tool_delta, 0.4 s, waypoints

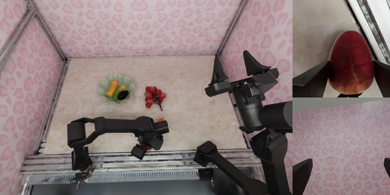R 237 332 335, -26 -38 89, 96 0 28, 86. L -8 860 248, 1 100 -1, -47 0 -88, 45. Camera 901, 0 85 53, 100 0 0

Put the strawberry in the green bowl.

R500500500500500500500 L494497477500500501482
